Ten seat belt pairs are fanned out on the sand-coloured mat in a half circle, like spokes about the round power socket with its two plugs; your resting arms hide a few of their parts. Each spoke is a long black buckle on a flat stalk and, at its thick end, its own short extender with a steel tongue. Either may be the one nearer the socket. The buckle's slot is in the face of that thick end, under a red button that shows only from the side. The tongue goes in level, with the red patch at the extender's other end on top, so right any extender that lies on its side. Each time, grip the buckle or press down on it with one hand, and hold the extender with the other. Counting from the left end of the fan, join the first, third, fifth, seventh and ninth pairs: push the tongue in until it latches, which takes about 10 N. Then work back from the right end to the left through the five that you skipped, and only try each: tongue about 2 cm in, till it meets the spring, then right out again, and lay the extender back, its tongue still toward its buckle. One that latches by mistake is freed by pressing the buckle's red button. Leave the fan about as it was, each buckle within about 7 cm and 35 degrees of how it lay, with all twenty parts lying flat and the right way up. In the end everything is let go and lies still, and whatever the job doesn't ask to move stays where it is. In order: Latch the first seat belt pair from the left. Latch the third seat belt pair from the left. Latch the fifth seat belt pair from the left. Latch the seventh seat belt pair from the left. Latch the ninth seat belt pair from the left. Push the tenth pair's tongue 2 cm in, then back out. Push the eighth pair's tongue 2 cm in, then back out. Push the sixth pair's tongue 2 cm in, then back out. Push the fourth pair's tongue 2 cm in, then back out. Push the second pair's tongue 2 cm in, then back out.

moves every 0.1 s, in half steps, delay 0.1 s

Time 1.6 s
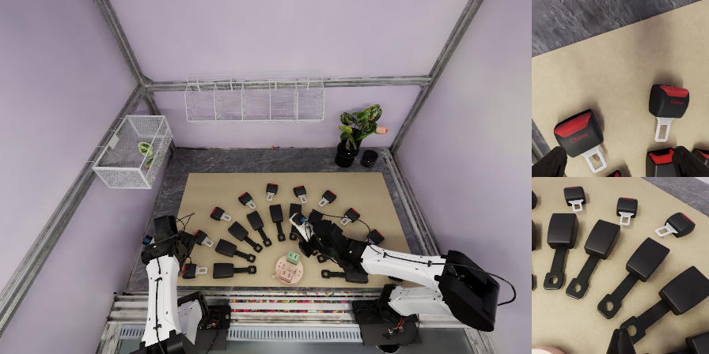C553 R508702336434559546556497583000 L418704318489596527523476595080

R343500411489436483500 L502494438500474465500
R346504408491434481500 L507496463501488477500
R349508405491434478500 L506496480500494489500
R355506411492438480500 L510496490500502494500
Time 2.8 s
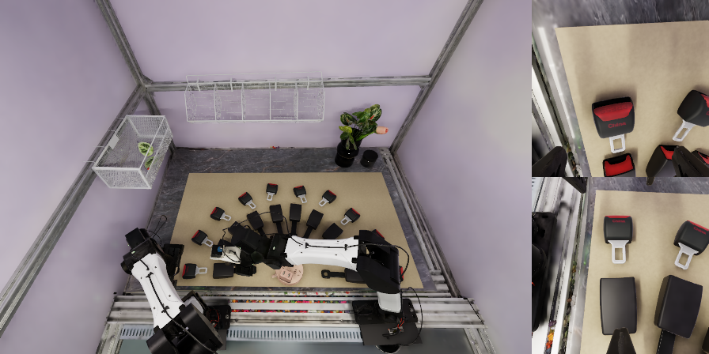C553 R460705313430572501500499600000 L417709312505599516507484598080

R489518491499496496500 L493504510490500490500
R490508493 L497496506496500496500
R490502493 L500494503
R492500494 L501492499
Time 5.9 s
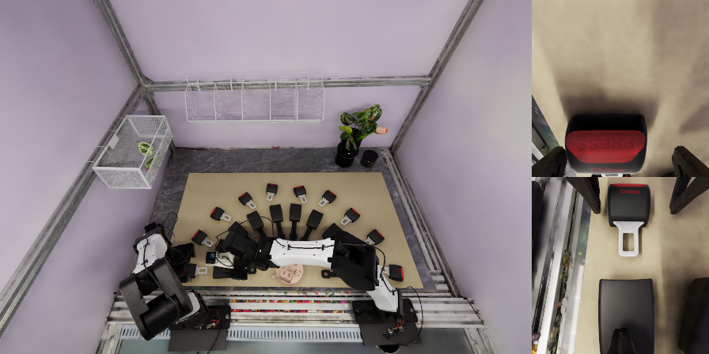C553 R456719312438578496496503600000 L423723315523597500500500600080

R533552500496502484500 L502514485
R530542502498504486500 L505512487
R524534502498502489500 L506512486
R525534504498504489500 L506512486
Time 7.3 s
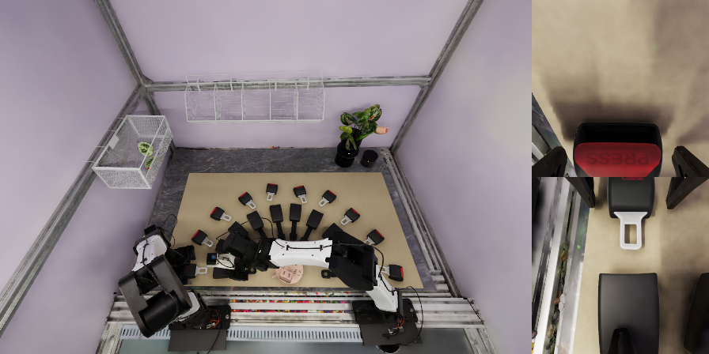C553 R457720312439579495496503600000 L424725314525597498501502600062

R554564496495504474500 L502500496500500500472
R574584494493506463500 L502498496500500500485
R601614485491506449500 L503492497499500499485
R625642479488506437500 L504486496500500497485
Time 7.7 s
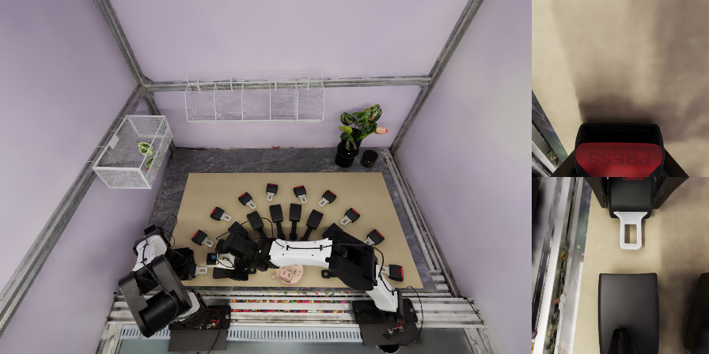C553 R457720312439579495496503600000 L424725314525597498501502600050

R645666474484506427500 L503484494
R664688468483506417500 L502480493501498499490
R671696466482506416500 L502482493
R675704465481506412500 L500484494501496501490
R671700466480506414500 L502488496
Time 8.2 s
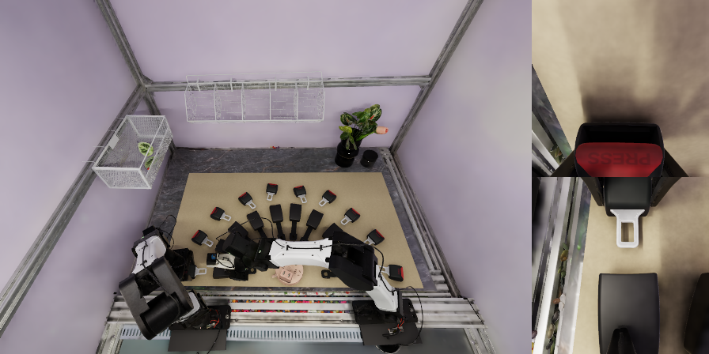C553 R457720312439579495496503600000 L424724313524597498500502600050

R670698465480506414500 L502490496
R670698465480506414500 L502490496
R670698465480506414500 L502490496
R671698466480506414500 L506490497500496500490
R671698466480506414500 L510492499
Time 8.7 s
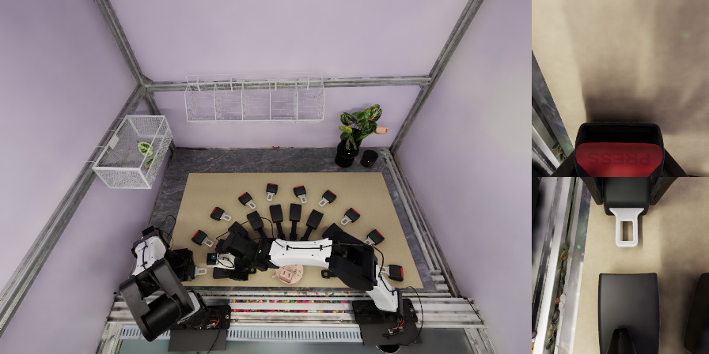C553 R457720312439579495496503600000 L424723312525597498499502600050

R670698465480506414500 L514494501
R670698465482506416500 L520498501
R670698465483506414500 L518502499
R670698465483506414500 L516504499
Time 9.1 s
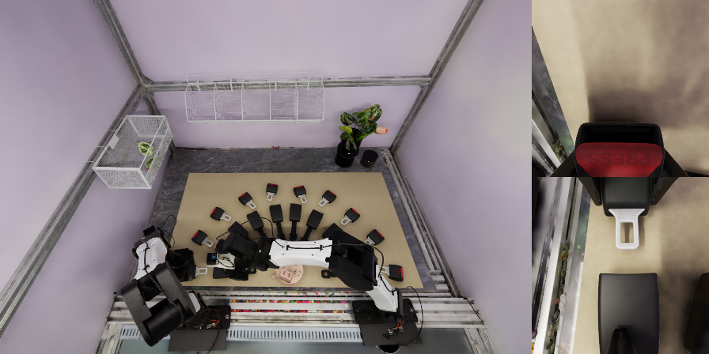C553 R457720312439579495496503600000 L426723312524597499498502600050

R671698466483506414500 L511504500
R671698466482506416500 L510502502500500500490
R670698465482506416500 L507500502
R670698465483506414500 L504500504
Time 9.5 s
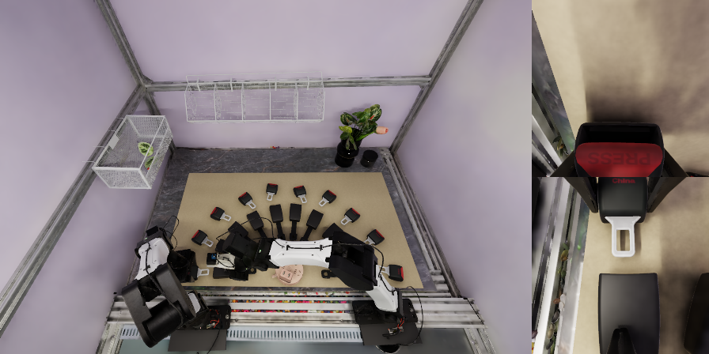C553 R457720312439579495496503600000 L427723312524597497498503600050

R670698465483506414500 L503500503
R671698466482506416500 L503500503
R671698466483506414500 L503500503
R671698466483506414500 L501500504
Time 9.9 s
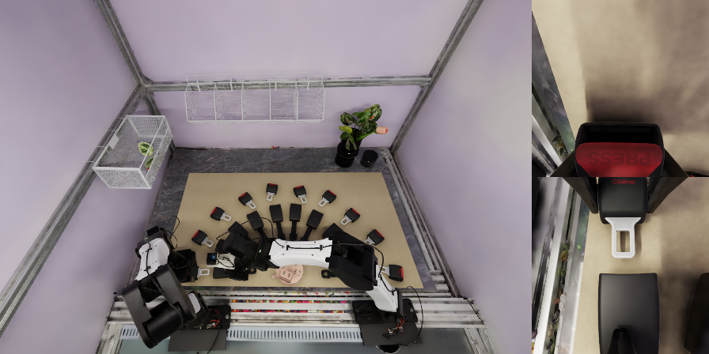C553 R457720312439579495496503600000 L427723311524597497498503600050

R671698466483506414500 L501500504
R670698465483506414500
R670698465483506414500
R671698466482506416500
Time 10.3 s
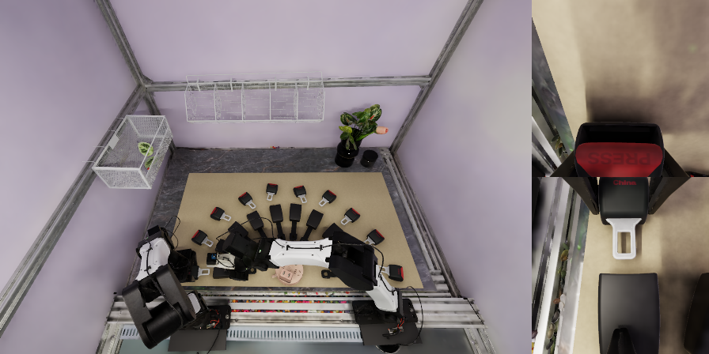C553 R457720312439579495496503600000 L427723312524597498498503600050

R671698466483506414500
R671698466483506414500
R671698466482506416500 L499504501501500504490
R671698466483506414500 L496508504501498507490
R670698465483506414500 L498510504501498510490
R670698465482506416500 L500512503500496511490
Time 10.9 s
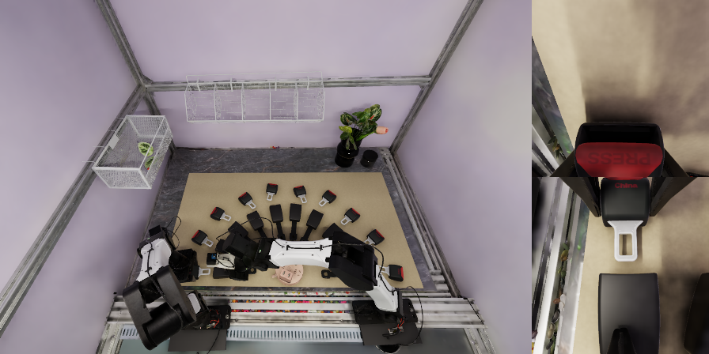C553 R457720312439579495496503600000 L428724312523597499498502600050

R671698466482506416500 L508508500500496508490
R671698466483506414500 L513504499498496504490
R670698465483506414500 L517502498
R671698466483506414500 L521504497
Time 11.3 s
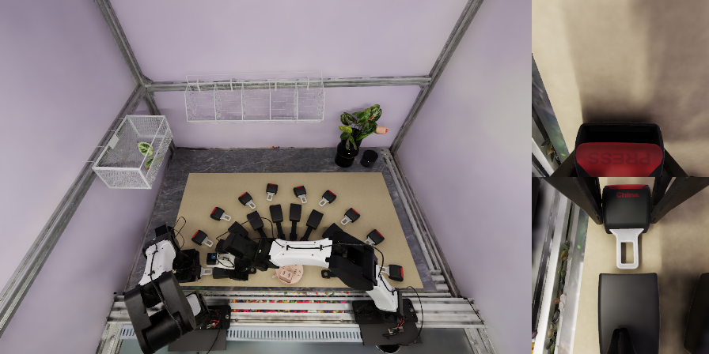C553 R457720312439579495496503600000 L430725313519598499498501600050

R671698466483506414500 L524502497
R670698465482506416500 L528502495
R671698466482506416500 L536500494497498491490
R671698466483506414500 L541500492496498487490
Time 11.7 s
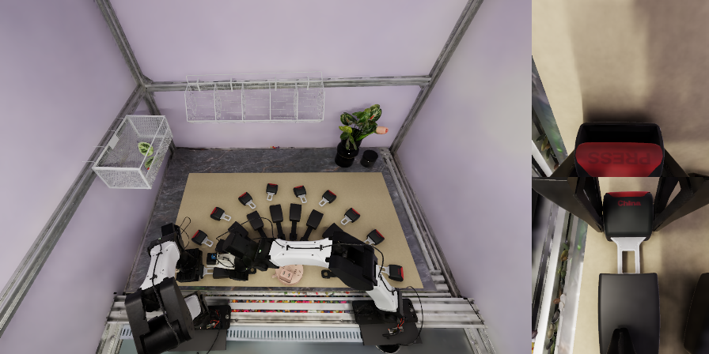C553 R457720312439579495496503600000 L432724313517599500498500600050

R670698465483506414500 L547500486494500479490
R671698466483506414500 L546496485494500476490
R671698466482506416500 L544494486494500473490
R670698465483506414500 L550492483494500470490
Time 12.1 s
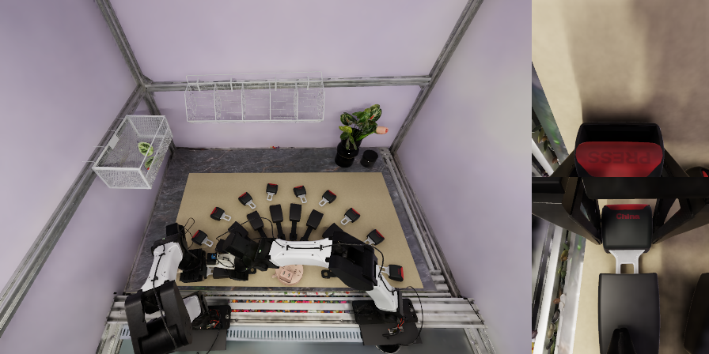C553 R457720312439579495496503600000 L435725313519598499498501600050

R670698465483506414500 L550492483494500470490
R671698466483506414500 L549492482493500471490
R671698466483506414500 L546492485494500473490
R670698465482506416500 L546492485494500473490
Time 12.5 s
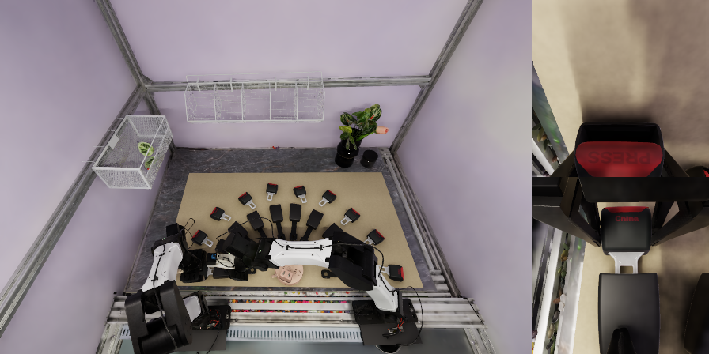C553 R457720312439579495496503600000 L435725313520598499498501600050

R670698465482506416500 L546492485494500473490
R670698465483506414500 L546492485494500473490
R670698465483506414500 L544492483494500473490
R671698466483506414500 L544492483494500473490
R671698466483506414500 L546492485494500473490
R671698466483506414500 L546492485494500473490
R671698466483506414500 L544492483494500473490
R671698466483506414500 L544492483494500473490
R671698466483506414500 L552490482494500470490
R670698465483506414500 L559486481493500466490
R671698466483506414500 L570484478491500461490
R671698466483506414500 L580480477492498456490
R671698466483506414500 L586478475492498453490
R671698466483506414500 L586474472489498453490
R670698465483506414500 L593472471491500449490
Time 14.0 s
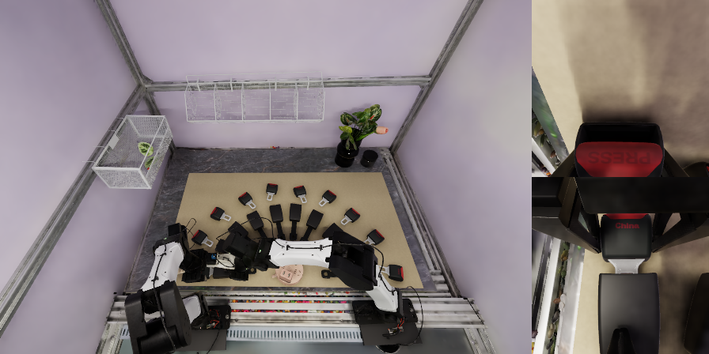C553 R457720312439579495496503600000 L437725313522597499497501600050

R668698466482506416500 L600470470489500444490
R668698466482506416500 L600468467489500444490
R668698466482506416500 L606466464489502442490
R668698466482506416500 L606466464489502442490
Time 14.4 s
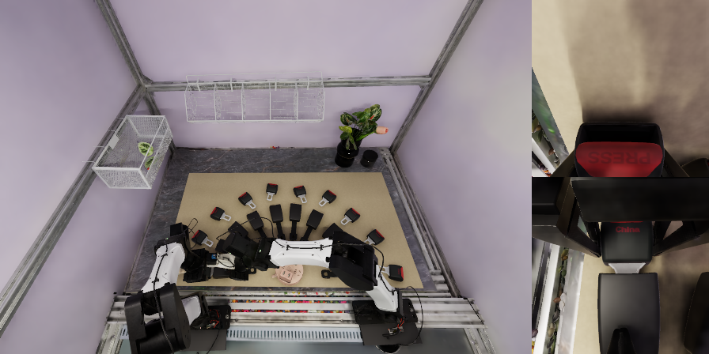C553 R457720312439579495496504600000 L439724313522598500498501600050

R668698466482506416500 L603468464488502440490
R668698466482506416500 L596474465486502444490
R668698466482506416500 L586478466488504449490
R668698466482506416500 L546484479491504473490
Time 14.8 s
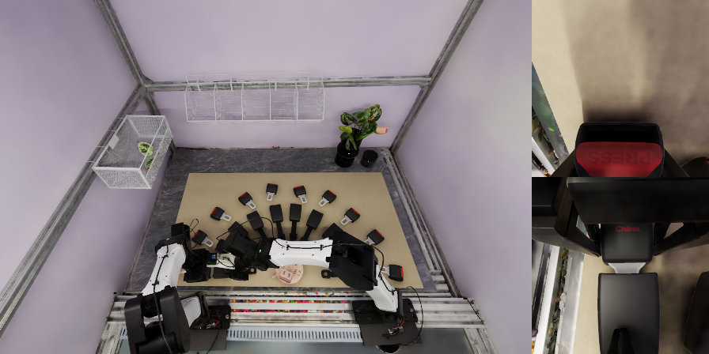C553 R457720312439579495496504600000 L438724313521598500498500600050

R668698466483506414500 L505492490496502498490
R668698466482506416500 L479496501498500513490
R668698466482506416500 L453498511502500528490
R668698466483506414500 L464498509502500520490
R668698466483506414500 L476496506501500513490
R670698465483506414500 L494494503500500503490
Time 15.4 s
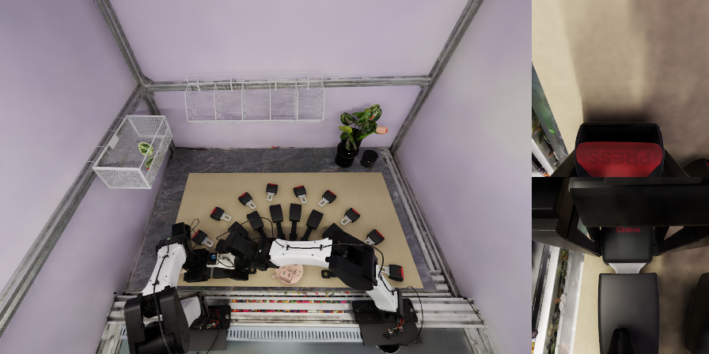C553 R457720312439579495496504600000 L438724313520598500498500600050

R671698466483506414500 L510492499499502493490
R671698466483506414500 L507492499
R670698465483506414500 L503494497500502497490
R670698465483506414500 L503494497
R671698466483506414500 L503494497
R670698468483506414500 L503494497
R670698465483506414500 L503494497
R670698465483506414500 L503494497
R670698465483506414500 L503494497
R670698468483506414500 L503494497
R671698466483506414500 L503494497
R631658476487506436500 L494500503500498503527
R593620485490504454500 L484506509501496510527
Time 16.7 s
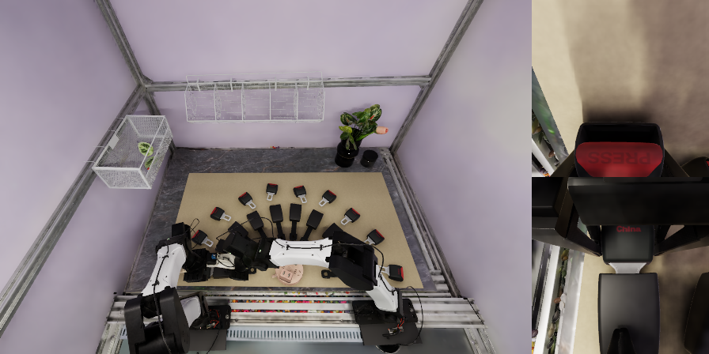C553 R457720312439579495496504600000 L439724313521598500499500600056

R540544499498504483500 L483498508502496511519
R491474511504502510500 L478490512508496514500
R492448512504504513500 L477454522523498519500
R499422514504506516500 L475420534539500524500
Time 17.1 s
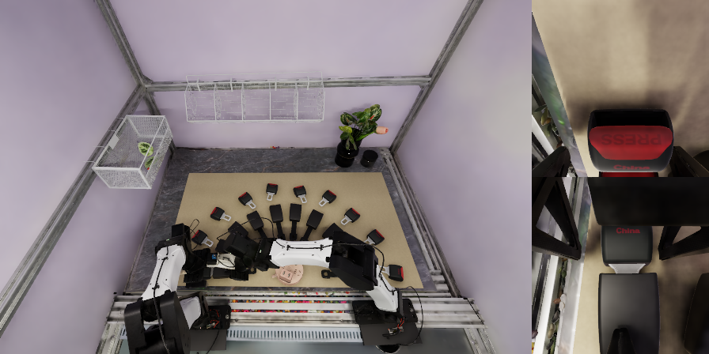C553 R457720312438578495496503600000 L439719312520598505499495600075

R503404524501516518500 L475414553543502526500
R509388536496524523500 L477424563540504523500
R519410564484546521500 L483462584521512516500
R532444593473564515500 L485486607509518513500
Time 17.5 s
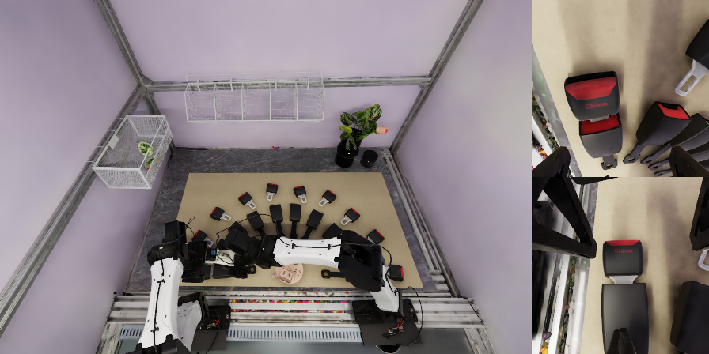C553 R456708314431573498502505600000 L439708317516596521504478597075

R548474628461584514500 L491498643501532510500
R557486644454594515500 L495500671500540508500
R557482641458590520500 L497498691500546508500
R550470633467584526500 L500498694500548508500
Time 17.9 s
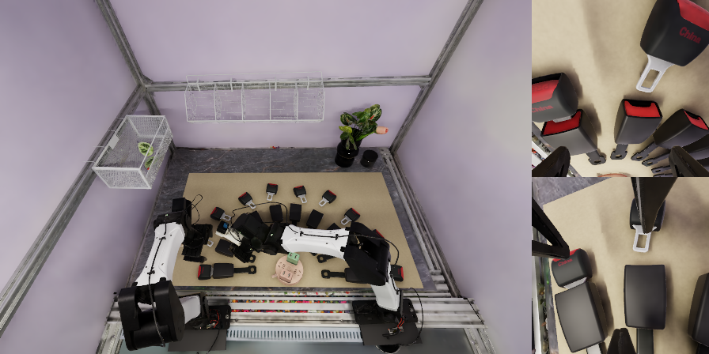C553 R463709333431572510540525588000 L441707337522597506523489597075

R539466600479564522500 L499502678500542508500
R531468572488548519500 L499508654500536508500
R520472545495530513500 L496516610498524510500
R515480527500518508500 L491524585501514510500
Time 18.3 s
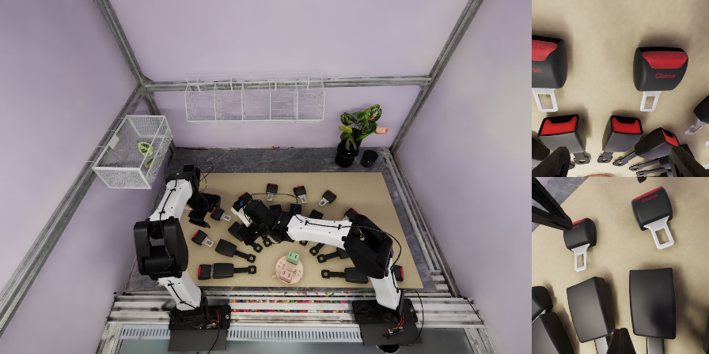C553 R467709346431570521559537572000 L442705364524597501542489590075

R509488522503512506500 L489534559500506511500
R506500519503508503500 L488544552500500511500
R506506519503508500500 L487548548500498511500
R505514520501508499500 L486548546501498510500
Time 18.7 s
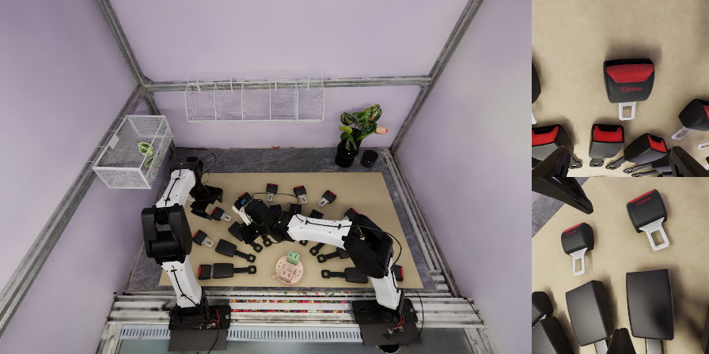C553 R467709346431569521559538571000 L442708369524597498544491589075

R505516520501508499500 L486540541502498511500
R505512520503508500500 L487534536504498510500
R505500520504508502500 L488528531505498512500
R503494521504508502500 L486526529505498512500
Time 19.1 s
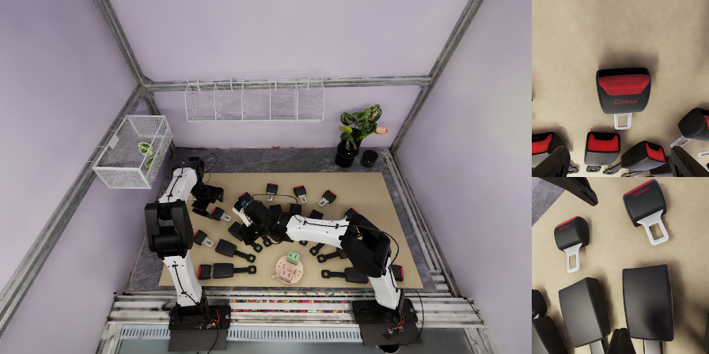C553 R467711346432571520560537571000 L442710370525597496544492589075

R505494520504508502500 L488526528505498512500
R505494520504508502500 L488526528505498512500
R504494519503508503500 L489524527507498510500
R504494516503506503500 L489516524505498509500
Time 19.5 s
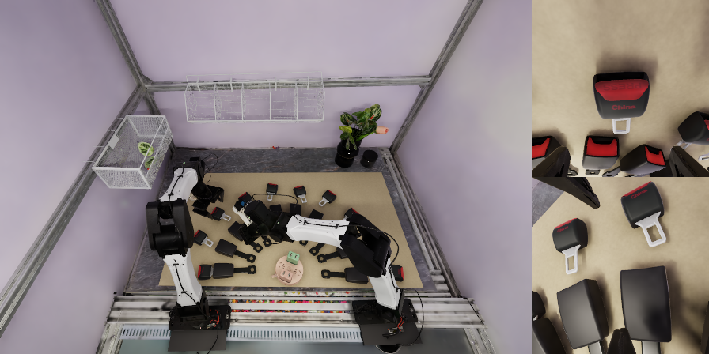C553 R467711347432570522561537570000 L442712372523597496545493589075

R501496510 L491506517505498506500
L494502508
L497500503
R500502497
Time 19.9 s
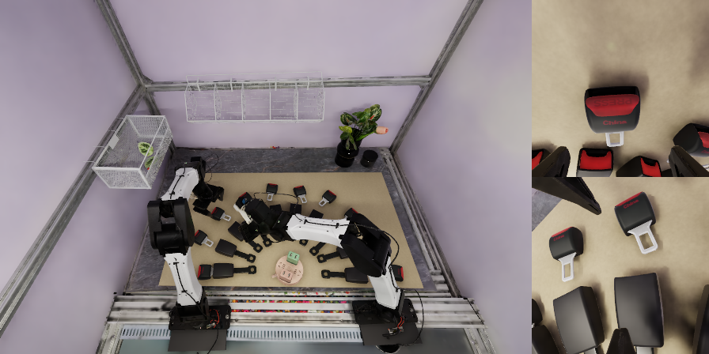C553 R467710349432569524562537569000 L441713374520598499544492589075

R502502496
R502502496
R502502496 L502500496
R502502496
R502502496
R502502496
R503502497
R503502497
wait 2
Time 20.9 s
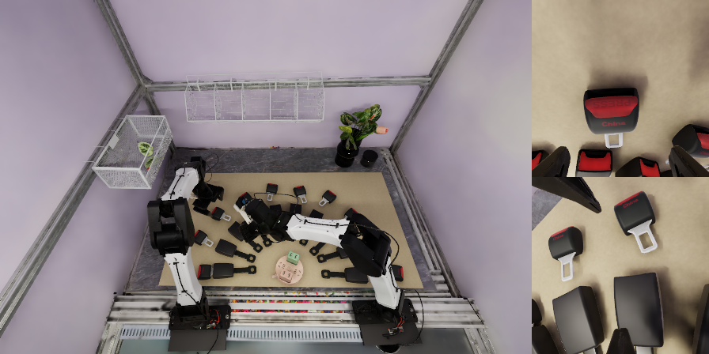C553 R468711349432569524562537569000 L441713374520598499544492589075

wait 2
R500500500
R500504500499500499500 L503502497
R497510503497500494500 L506508495497498500500
R493518504496500493500 L507514493496498501500
R490524507496500493500 L509526495492498500500
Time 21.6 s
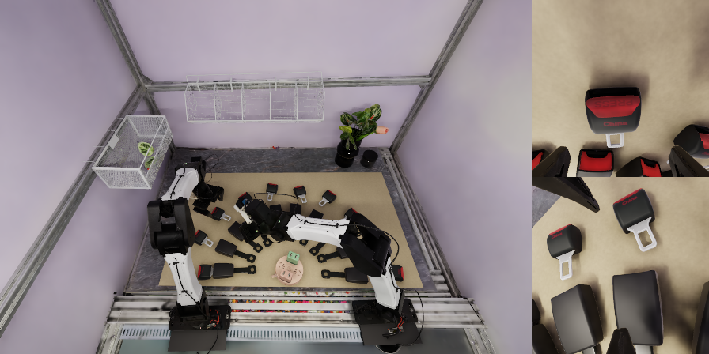C553 R468711348433570524563536569000 L441714373520598498544493589075

R487530509497500494500 L507534496492498500500
R491532508 L504544499487498498500
R491528505 L501552499486498499500
R491522505 L500550503486500499500
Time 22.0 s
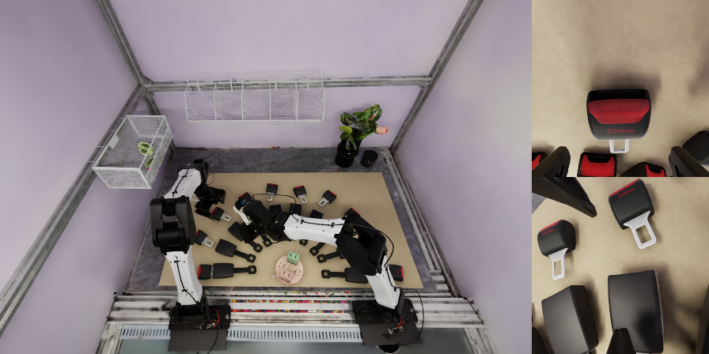C553 R467716349435572523564536568000 L442720372521597491544499590075

R490520507 L500540506489500500500
R493522507 L498526510
R494524505499500499500 L497514511
R503534500496502493500 L497506511
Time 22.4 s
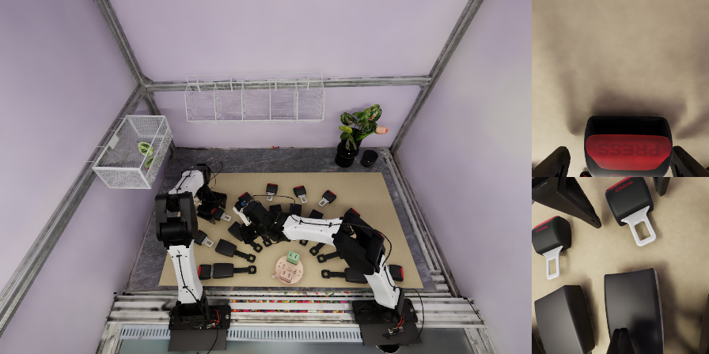C553 R467717349435572523563536569000 L442724371521597487544503590075

R512546495495502488500 L497504511
R517552492492502486500 L500502511
R523558492492502483500 L500504511
R520552492492502486500 L500502511
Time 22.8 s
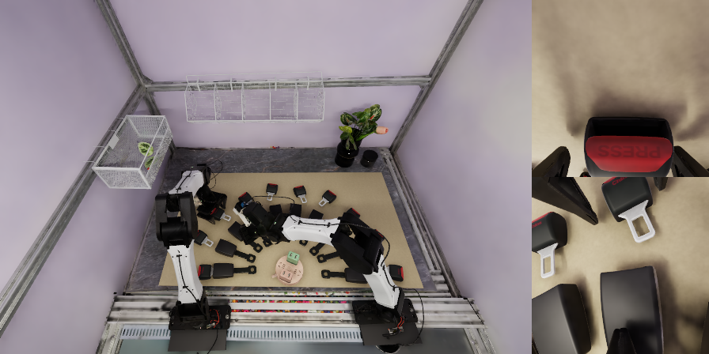C553 R467719349436574522564535568000 L442724371521597487544503590075

R517544495493502487500 L500502511
R514538495495502488500 L500502508
R514538495495500488500 L498502504
R514538495495502488500
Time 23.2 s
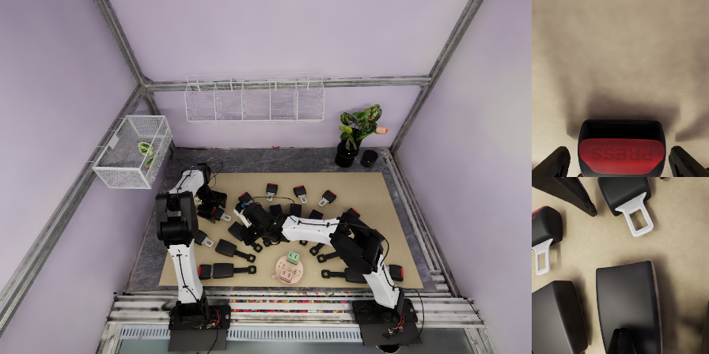C553 R467720349436574522564535568000 L442725372521597487544502590075

R514538495495502488500
R514538495495502488500
R514538495495502488500
R516538496495502488500
R516538496495502488500
R520544492493502487500 L500500500500500500460
R524550491492502483500 L501500501500500500460
R543572479488502473500 L501498499500500500477
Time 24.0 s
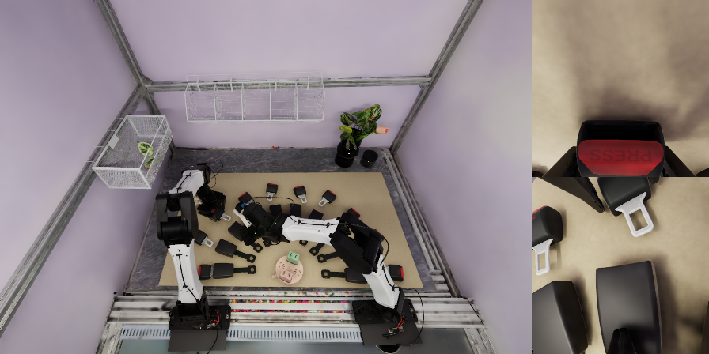C553 R467720349436574522564535568000 L442725373521597488544502590049

R562594470483502464500 L502496493497500500485
R591628457476502451500 L502488493497502500485
R617660443468504437500 L500478492499504499485
R634684433463504428500 L498476489499520499490
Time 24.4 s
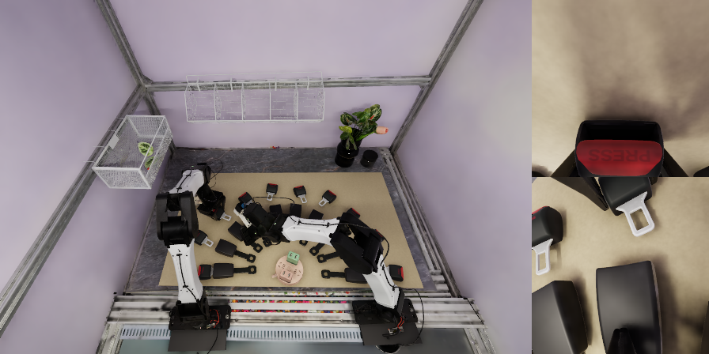C553 R467720349436574522564535568000 L442724373521597487544502590049

R654710422458504416500 L496476487500534500490
R659718418456504415500 L493482487500542500490
R664726415454506412500 L492488486500544500490
R663724417455504413500 L493494487497530500490
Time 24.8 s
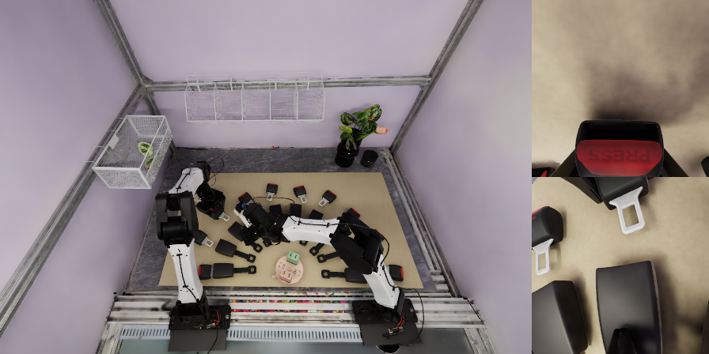C553 R467720349436574522564535568000 L442722373520597485558500581049

R659722418455504413500 L496494490497516500490
R659720418455504413500 L497492494
R659720418455504413500 L499490496
R663724417455504413500 L502490496500500500490
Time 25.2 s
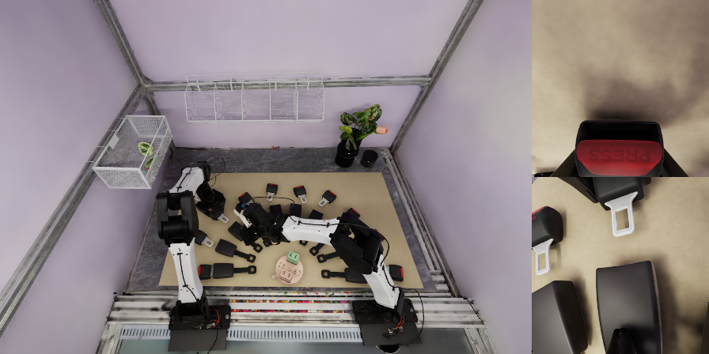C553 R467720349436574522564535568000 L441722372519597484563501577049

R663724417455504413500 L503492494
R661724418455504413500 L507492490
R659720418456504415500 L513494485
R659720418456504415500 L515496484
R659720418456504415500 L515496481
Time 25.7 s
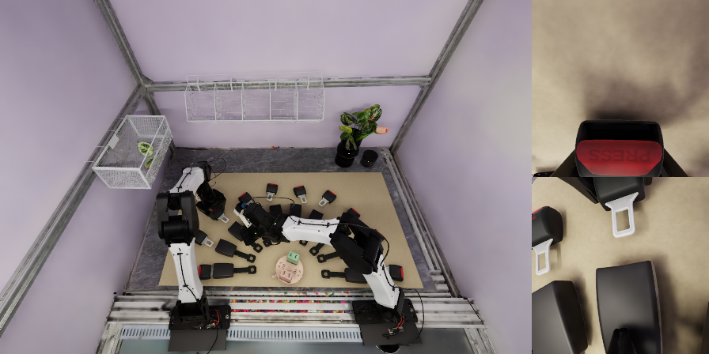C553 R467720349436574522564535568000 L442723371519597482564502577049

R659720418456504415500 L509494486503498503490
R659720418456504415500 L505492490
R660720419456504415500 L503488492
R659720418456504415500 L503488492
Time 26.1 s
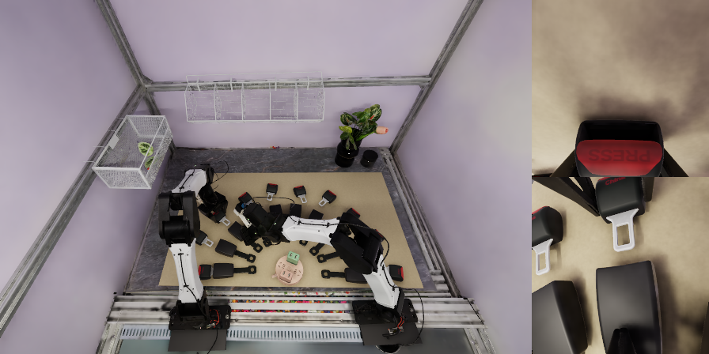C553 R467720349436574522564535568000 L443724370518597482565502576049

R659720418456504415500 L503488492
R659720418456504415500 L503488492
R659720418456504415500 L503488492
R659720418456504415500 L503488492
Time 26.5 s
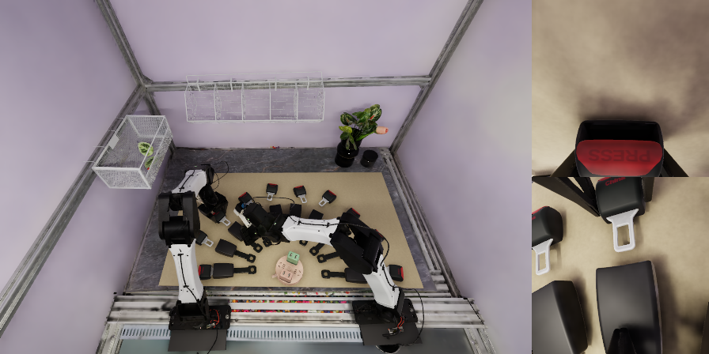C553 R467720349436574522564535568000 L443725370518597483564502576049

R659720418456504415500 L502488493
R659720418456504415500 L502488496
R659720418456504415500 L500488500
R660720419456504415500 L500490500
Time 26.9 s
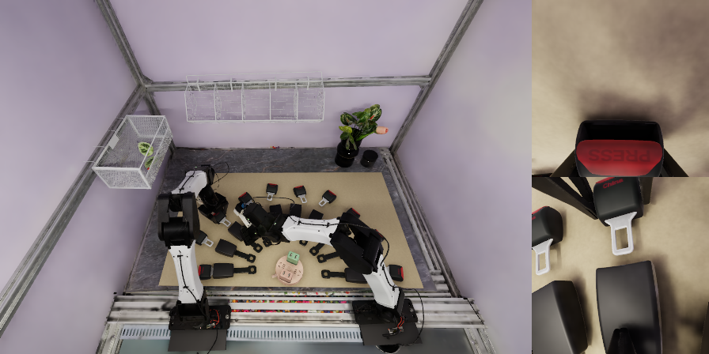C553 R467720349436574522564535568000 L444724369517597483564502577049

R659720418456504415500 L499494499
R659720418456504415500
R659720418456504415500
R659720418456504415500
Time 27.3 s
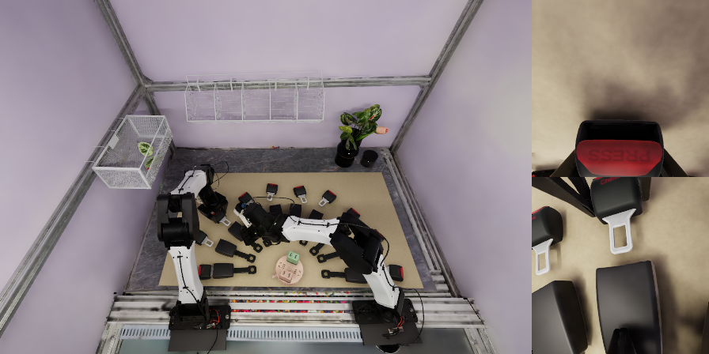C553 R467720349436574522564535568000 L444723369517597483564502577049

R659720418456504415500
R659720418456504415500
R659720418456504415500 L500504506503500503490
R659720418456504415500 L498508510505498506490
R659720418456504415500 L501512507507498507490
R659720418456504415500 L504514504508496509490
R659720418456504415500 L510508499508498506490
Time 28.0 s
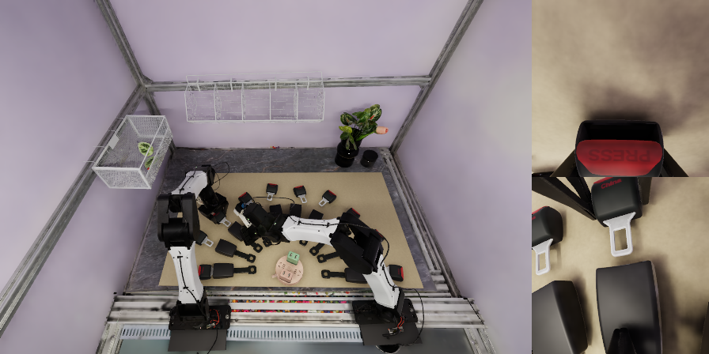C553 R467720349436574522564535568000 L444724368515597483563503577049

R660720419456504415500 L513504499507498504490
R659720418456504415500 L516502496
R659720418456504415500 L516502496
R660720419456504415500 L517502492503498500490
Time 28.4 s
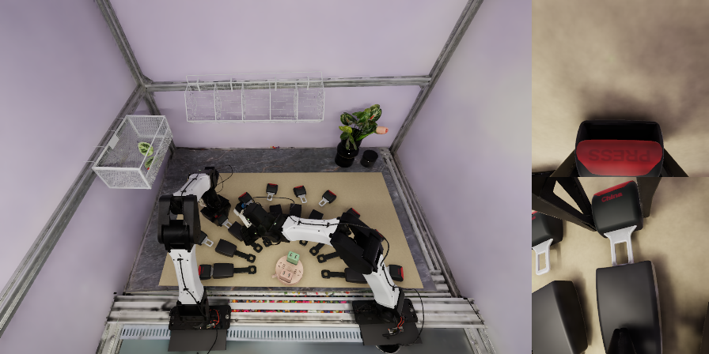C553 R467720349436574522564535568000 L447724365514598484563503577049

R659720418456504415500 L517500492
R659720418456504415500 L523500484497498494490
R659720418456504415500 L528498474492498491490
R659720418456504415500 L531498460483500488490
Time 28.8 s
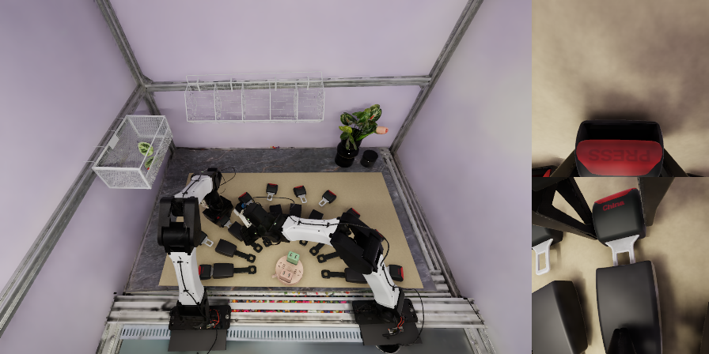C553 R467720349436574522564535568000 L449724364514598486563502578049

R659720418456504415500 L539494448477500484490
R659720418456504415500 L542492442474502481490
R660720419456504415500 L546492435471502481490
R659720418456504415500 L548492434470502479490
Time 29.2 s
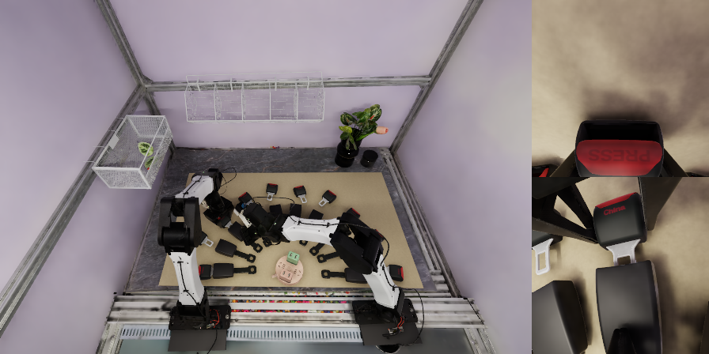C553 R468720349436574522564535568000 L450724364515598485563502578049

R659720418456504415500 L546492435470500479490
R657720419456504415500 L549490427465500478490
R657720419456504415500 L554488417461500476490
R658720421456504415500 L560484406459500473490
